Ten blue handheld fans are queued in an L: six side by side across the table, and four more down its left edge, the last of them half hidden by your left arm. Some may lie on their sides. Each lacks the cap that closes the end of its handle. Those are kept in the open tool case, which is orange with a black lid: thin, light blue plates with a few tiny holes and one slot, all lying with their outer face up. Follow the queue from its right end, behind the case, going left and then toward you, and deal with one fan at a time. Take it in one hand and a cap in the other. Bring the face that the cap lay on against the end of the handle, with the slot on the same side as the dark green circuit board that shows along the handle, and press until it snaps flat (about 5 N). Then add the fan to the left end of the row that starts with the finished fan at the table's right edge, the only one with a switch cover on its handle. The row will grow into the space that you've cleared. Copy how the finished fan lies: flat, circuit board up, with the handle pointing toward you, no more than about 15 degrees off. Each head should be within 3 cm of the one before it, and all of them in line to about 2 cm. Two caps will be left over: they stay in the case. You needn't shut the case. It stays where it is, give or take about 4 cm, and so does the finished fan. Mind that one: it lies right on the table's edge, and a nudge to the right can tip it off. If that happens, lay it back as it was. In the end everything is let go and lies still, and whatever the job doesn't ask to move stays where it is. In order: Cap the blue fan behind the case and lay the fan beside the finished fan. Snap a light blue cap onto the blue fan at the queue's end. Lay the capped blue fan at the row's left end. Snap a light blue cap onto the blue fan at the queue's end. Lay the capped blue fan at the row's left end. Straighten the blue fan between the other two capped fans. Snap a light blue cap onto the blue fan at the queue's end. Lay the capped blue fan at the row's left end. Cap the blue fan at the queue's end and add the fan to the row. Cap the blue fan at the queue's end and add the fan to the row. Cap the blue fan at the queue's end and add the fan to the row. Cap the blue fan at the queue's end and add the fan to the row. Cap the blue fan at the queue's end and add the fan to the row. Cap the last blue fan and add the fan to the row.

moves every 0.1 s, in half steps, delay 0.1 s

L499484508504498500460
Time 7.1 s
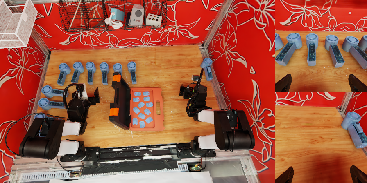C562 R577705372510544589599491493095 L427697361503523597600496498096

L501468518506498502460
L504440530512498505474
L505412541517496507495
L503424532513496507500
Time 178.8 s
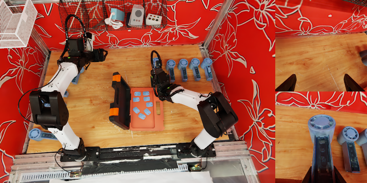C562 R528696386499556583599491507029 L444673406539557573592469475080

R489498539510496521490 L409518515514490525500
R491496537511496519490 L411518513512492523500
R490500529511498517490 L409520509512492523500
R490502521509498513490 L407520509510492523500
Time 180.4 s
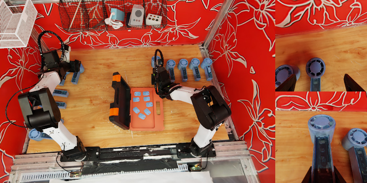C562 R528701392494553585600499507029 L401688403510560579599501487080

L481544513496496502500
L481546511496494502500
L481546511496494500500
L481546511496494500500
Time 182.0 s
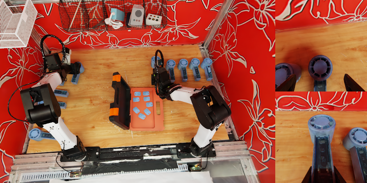C562 R528701392493553585600500508029 L398696404507562578599502489080

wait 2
R520508506504502500490
R539514513506506498490
R535512513506506498490
R515518513506502500490
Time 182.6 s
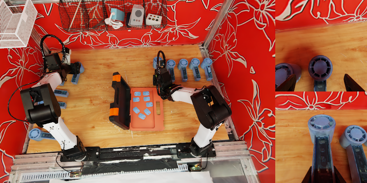C562 R532703392496553585600500505029 L398696404507562578599502489080

R497526510506498500490
R492528505
R492530503
R492520503
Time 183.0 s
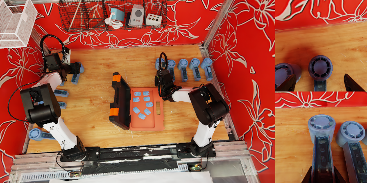C562 R535708393497552585600500503029 L398696404507562578599502489080

R492514505504496500490
R492516505
R490516505
R492518503
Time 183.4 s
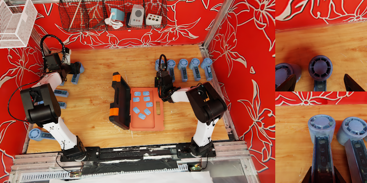C562 R534711393497552585600501503029 L398696404507562578599502489080

R492516501
R492514501
R492508501
R492504503
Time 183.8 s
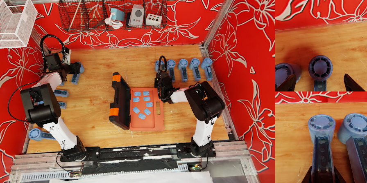C562 R534713393497552585600501503029 L398696404507562578599502489080

R494504502
R494504502
R492504501
R492506501
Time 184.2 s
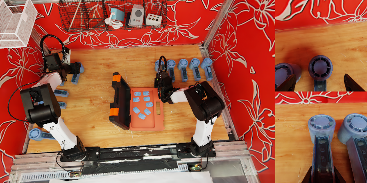C562 R534713393497552586600501503029 L398696404507562578599502489080

R494504502
R496502500
hold
hold
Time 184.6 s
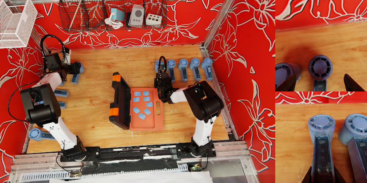C562 R534713394496551586600500504029 L398696404507562578599502489080

hold
hold
R498502500498500498523
R498502500498500498523
R498502500498500498521
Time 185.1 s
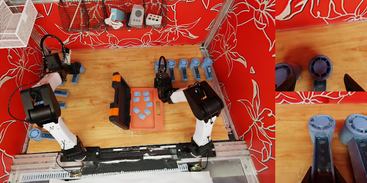C562 R534713394496551586600500505040 L398697404507562578599502489080

hold
hold
hold
hold
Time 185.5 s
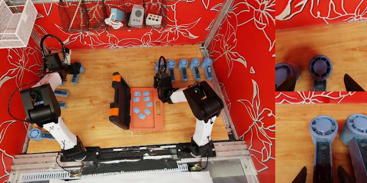C562 R534713393496551586600500505051 L398697404507562578599502489080

R502468498
R502434496496502498500
R507430487488502495500
R510430479484502495500
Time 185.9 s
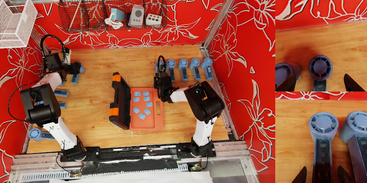C562 R534712393497555584600498505051 L398697404507562578599502489080

R503446462470502496500
R496468448456502495500
R479474438448500498500
R469474431448498502500
